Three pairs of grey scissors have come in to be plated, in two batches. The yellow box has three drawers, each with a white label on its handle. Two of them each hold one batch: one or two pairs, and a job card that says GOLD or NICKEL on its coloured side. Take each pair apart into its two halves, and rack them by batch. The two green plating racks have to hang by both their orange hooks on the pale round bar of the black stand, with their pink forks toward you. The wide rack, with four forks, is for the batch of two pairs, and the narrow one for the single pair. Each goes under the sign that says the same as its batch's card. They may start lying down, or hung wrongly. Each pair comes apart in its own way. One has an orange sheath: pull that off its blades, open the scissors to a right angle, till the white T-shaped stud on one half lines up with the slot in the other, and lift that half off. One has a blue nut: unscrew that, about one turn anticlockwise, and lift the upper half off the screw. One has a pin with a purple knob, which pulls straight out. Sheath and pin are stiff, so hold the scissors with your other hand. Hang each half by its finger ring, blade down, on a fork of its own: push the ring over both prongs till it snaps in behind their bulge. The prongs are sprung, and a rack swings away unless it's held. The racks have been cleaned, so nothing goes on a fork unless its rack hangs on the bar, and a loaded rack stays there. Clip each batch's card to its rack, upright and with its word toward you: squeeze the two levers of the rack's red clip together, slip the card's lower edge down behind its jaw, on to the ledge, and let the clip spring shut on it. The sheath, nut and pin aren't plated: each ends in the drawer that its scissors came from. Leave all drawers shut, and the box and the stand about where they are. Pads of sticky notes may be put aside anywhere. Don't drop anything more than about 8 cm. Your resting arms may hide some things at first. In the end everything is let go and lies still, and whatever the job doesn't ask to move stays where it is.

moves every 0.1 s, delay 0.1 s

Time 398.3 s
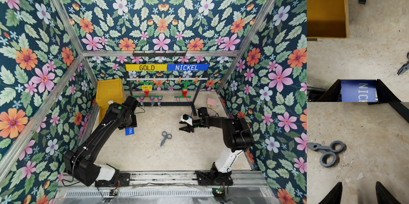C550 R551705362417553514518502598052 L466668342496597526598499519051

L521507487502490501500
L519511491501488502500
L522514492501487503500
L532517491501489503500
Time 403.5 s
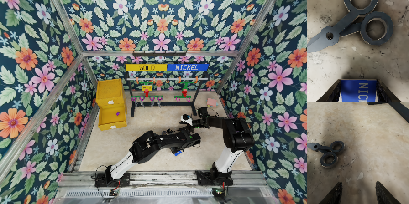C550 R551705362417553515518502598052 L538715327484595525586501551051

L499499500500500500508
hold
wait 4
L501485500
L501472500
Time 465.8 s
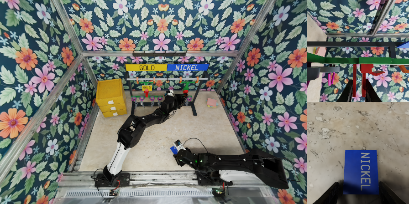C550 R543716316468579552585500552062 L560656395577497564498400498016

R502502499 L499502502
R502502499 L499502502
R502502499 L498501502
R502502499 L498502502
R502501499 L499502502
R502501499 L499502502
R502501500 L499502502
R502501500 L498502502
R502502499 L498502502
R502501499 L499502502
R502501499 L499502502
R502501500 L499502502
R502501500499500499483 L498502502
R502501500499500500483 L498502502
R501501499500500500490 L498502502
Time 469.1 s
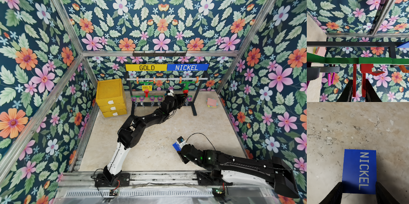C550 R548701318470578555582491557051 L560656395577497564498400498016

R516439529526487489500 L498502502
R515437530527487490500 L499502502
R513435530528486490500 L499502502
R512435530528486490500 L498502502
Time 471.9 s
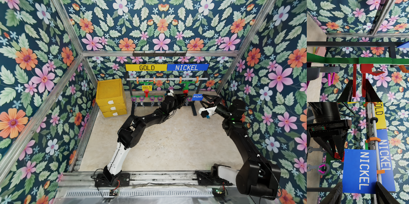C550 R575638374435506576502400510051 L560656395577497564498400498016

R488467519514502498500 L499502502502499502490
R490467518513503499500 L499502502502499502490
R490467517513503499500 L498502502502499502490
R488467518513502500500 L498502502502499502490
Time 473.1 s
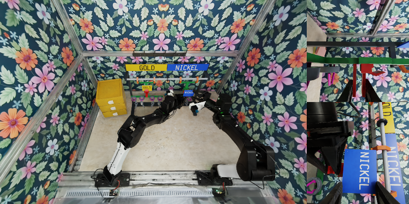C550 R564641385436507576499400508051 L560656395577497564497400498016

R496465507512501501500 L498502502502499502490
R497464505513501501500 L499502502502499502490
R498464504513501501500 L499502502502499502490
R498465504512501501500 L498502502502499502490
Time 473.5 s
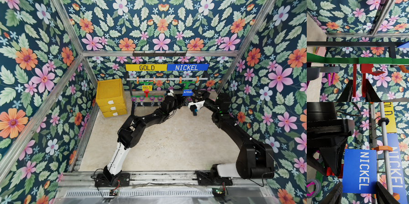C550 R564641386436507576499400508051 L560656395577497564497400498016

R498465503512501501500 L498502502502499502490
R498470502511501501500 L498502502502499502490
R499480501507501501500 L499502502502499502490
R500490500503501501500 L498502502502499502490
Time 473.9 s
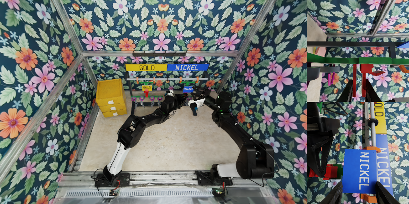C550 R563634387436501577499400500051 L560656395577497564497400498016

R500495500 L499502502502499502490
R500497500 L498502502502499502490
L498502502502499502490
L499502502502499502490
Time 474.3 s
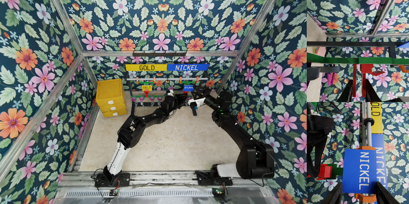C550 R563633387437499577499400497051 L560656395577497564497400498016

L499502502502499502490
R500507509499501499500 L499502502502499502490
R500511517500502498500 L498502502502499502490
R501514520499503497500 L498502502502499502490
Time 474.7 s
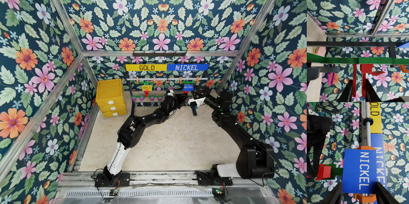C550 R563632388437498578499400497051 L560656395577497564497400498016

R502516520499503497500 L498502502502499502490
R502512517501503496500 L499502502502499502490
R501509516502502496500 L499502502502499502490
R500508514502502496500 L498502502502499502490
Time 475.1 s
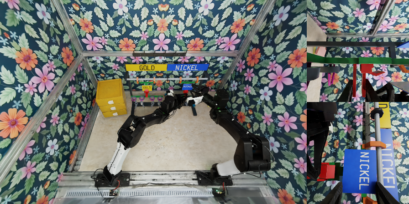C550 R563636394439501579498400500051 L560656395577497564497400498016

R500506511502502497500 L498502502502499502490
R501505509502501497500 L498502502502499502490
R501504510502501497500 L498502502502499502490
R501504511502500497500 L498502502502499502490
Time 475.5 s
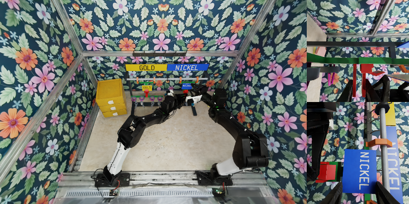C550 R563637397440501580497400499051 L560656395577497564497400498016

R501505512 L499502502502499502490
R501505508 L499502502502499502490
R501505505 L498502502502499502490
R501504503 L498502502502499502490
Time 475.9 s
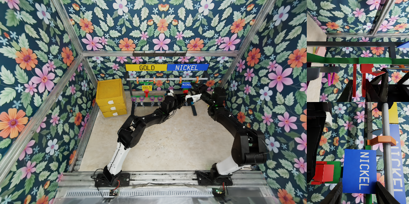C550 R563637399440501580497400499051 L560656395577497564497400498016

R501504502 L499502502502499502490
R501504502 L498502502502499502490
R501504502 L498502502502499502490
R501504502 L498502502502499502490
R501503502 L498502502502499502490
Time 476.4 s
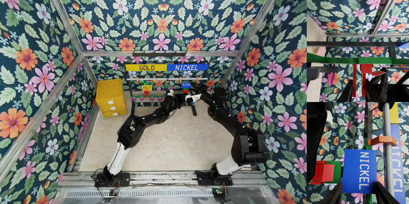C550 R563638400440501580496400498051 L560656395577497564497400498016

R501502501 L498502502502499502490
L498502502502499502490
L498502502502499502490
L498502502502499502490
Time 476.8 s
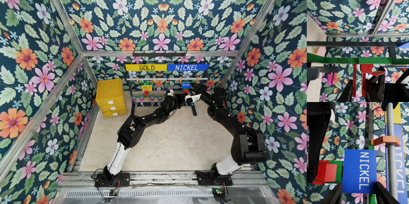C550 R563638400440501580495400497051 L560656395577497564497400498016

R502504499 L498502502502499502490
R503507499 L498502502502499502490
R504511500 L498502502502499502490
R505516500 L499502502502499502490
R504518499 L498502502502499502490
R504520500496500501500 L498502502502499502490
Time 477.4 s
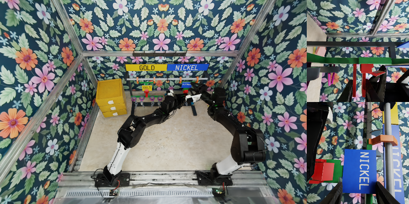C550 R564638400440499580495400495051 L560656395577497564497400498016

R504520501496501501500 L498502502502499502490
R504520501496501501500 L499502502502499502490
R505522501496501501500 L499502502502499502490
R505524501495501501500 L498502502502499502490
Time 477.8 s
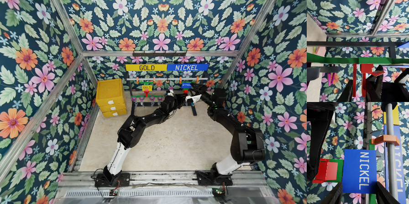C550 R564639400439498579495400493051 L560656395577497564497400498016

R506524501495502501500 L498502502502499502490
R506522501495502501500 L498502502502499502490
R505519501495502501500 L498502502502499502490
R505517501495502501500 L499502502502499502490
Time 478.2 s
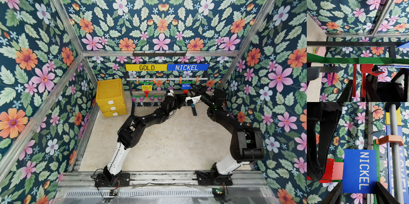C550 R564641400438498579495400493051 L560656395577497564497400498016

R505517501495502501500 L499502502502499502490
R505517501494502501500 L499502502502499502490
R504514500495502501500 L499501502
R502507500497502501500 L499501502
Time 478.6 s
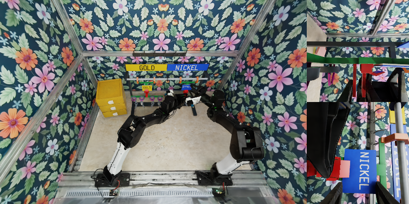C550 R565644401439499579495400495051 L560656395577497564498400498016

R501504500 L499502502
L499502502
L499502502
L499502502
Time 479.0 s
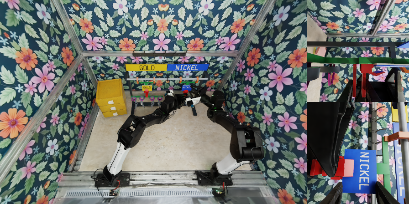C550 R565645401439500580495400497051 L560656395577497564498400498016

L499502502
L499501502
hold
hold
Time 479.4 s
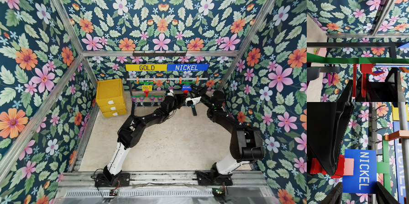C550 R566645401440500580496400497051 L560656395577497564498400497016

hold
L500501501501500501534
L500501501501500501534
L500498500501500500524
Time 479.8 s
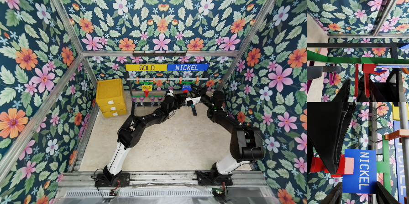C550 R566645401441500581496400497051 L560658396576500565500400499037

R499501498 L501486498504500498500
R498501498 L501486498504500498500
R498501498 L501487498504500498500
R498501498 L500487498503500498500
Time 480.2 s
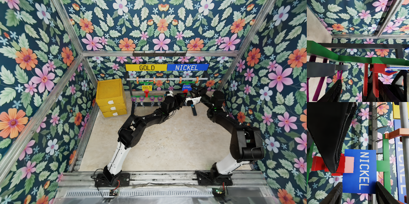C550 R566645401441500581496400497051 L560660396576501565501400500049

L500488499503500498500
L499488499503500498500
L499488499503500498500
R499501499499498499521 L499488499503500498500
R499501500499499499521 L500489499503500498500
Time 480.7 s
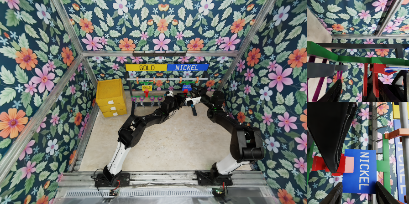C550 R566645401441501581496400498054 L560660396576501565502400500049

R499498500501499499514 L499489499502500498500
R498492500503499500500 L499489499502500498500
R499491500504499500500 L499490499502500498500
R499491500503499500500 L499490499
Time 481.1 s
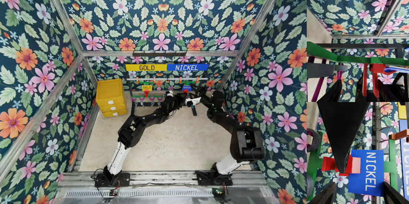C550 R566648401441504581495400501071 L560660396576501565502400499049

R500492500503500500500 L499490499
R500492501503500500500 L499492499
R500492501503500500500 L500493499
R500492501503500501500 L499494499
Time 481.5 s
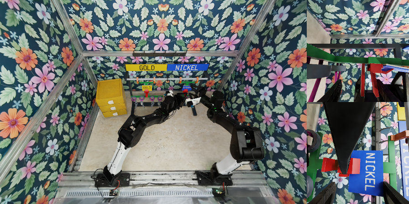C550 R566647400440503580495400500071 L560659396576500565501400498049

R500493501 L499494499
R500495501 L499495500
R500497501 L500497500
R500498501 L500497500
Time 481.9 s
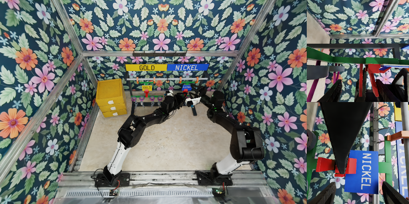C550 R566646400440502580495400498071 L560658396576499565501400498049

L500497499
L500497500
L500497500
L500497500
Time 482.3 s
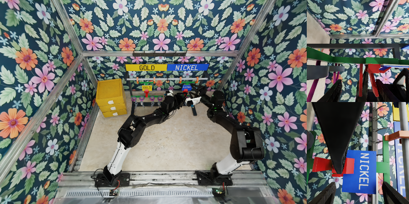C550 R566645401440501580495400497071 L560658396576499565501400498049

L500497500
L500497500
L500497500
L500497500
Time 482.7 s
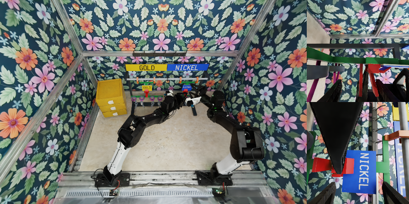C550 R566645401440501580496400498071 L560658396576499565501400498049

L500497500
L500497500
L500497500
L500498500
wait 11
R507500491 L491499492
R514499481 L482499485
R520500469499501499500 L475501478
R522499458498502499500 L473500476
R520499454497502499500 L473502478
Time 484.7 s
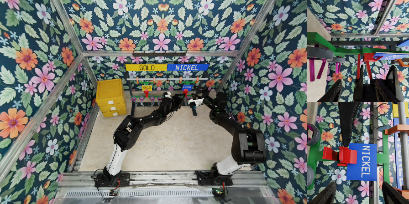C550 R571646396442502581496400499071 L555657391576500565501400498049

R515502452493503499500 L471504477499500501500
R512507452489506499500 L469505476497499503500
R509511452486507499500 L468505475496499504500
R507514456484509499500 L467506474494499505520
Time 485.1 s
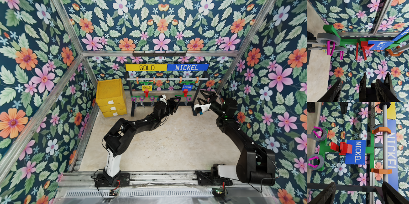C550 R576641382445504583496400502071 L545656382576501565502400499049

R508520460481512498500 L466512474491498508520
R508525466480513498500 L468519475489498510512
R508527470480512498500 L470523476487497512500
R506527476482510498500 L472526479486497513500
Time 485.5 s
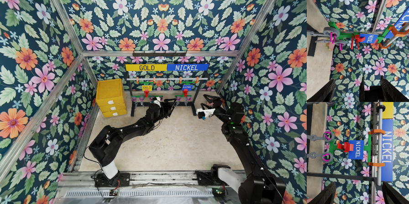C550 R577639370453513587496401513071 L535651372576505565504400502069

R505523480485509498500 L475529482485497513500
R505517483489507498500 L479531486486497513500
R504510487493506498500 L484533491487497512500
R503505491496504498500 L486534493488497511500
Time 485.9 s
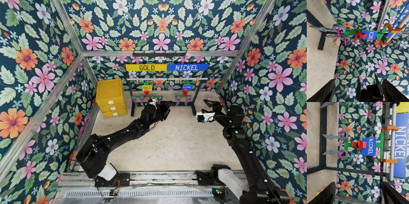C550 R578645364459525588497404526071 L529649366575514565511401509069

R502502495498503499500 L487533494490497510500
R501500496 L487530494491497509500
R501498497 L488526495492497508500
R500497497 L489523495493497507500
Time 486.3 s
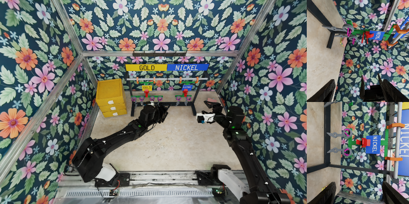C550 R579646363461528588497404529071 L526651363573522565516402515069

R500497497 L489523495493497507500
R500498498 L489524495493498507500
L492524497493498506500
L494524499494498506500
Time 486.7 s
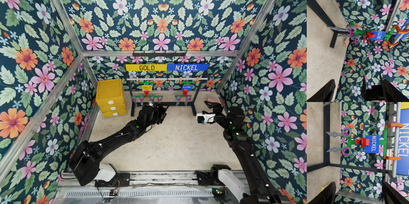C550 R579645363462528588496404529071 L523651361572524565518403517069

L496524501494498505500
L496523501495498505500
L496522501495498504500
L496521502495498504500
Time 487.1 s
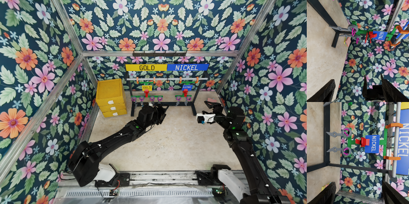C550 R579645363462528588496404529071 L523652361571526565519403518069

L497518502496498504500
L498513502497499503500
L499510502
L500508502
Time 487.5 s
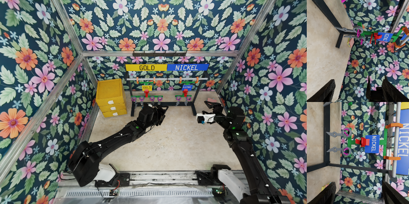C550 R579645363462528588496404529071 L522655360570530565521404521069

L500506502
L501504501
hold
hold
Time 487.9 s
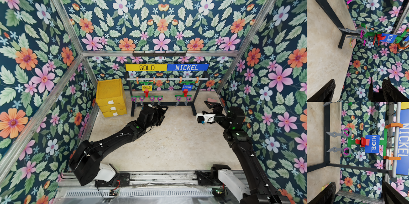C550 R579645363462528588496404529071 L522657361569532565522405522069

hold
hold
hold
hold
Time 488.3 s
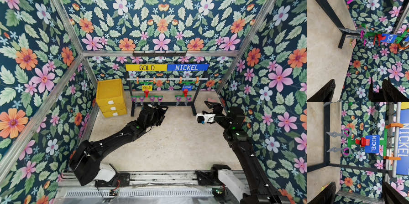C550 R579645363462528588496404529071 L522657361569532565523405522069

hold
hold
hold
hold
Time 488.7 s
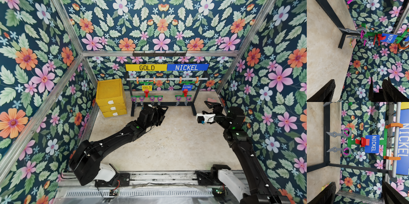C550 R579645363462528588496404529071 L522657361569532565523405522069

hold
hold
hold
hold
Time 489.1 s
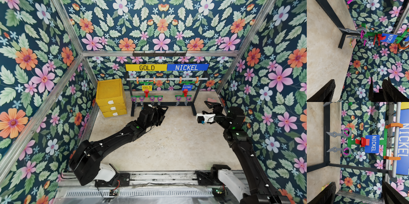C550 R579645363462528588496404529071 L522657361569532565523405522069

done
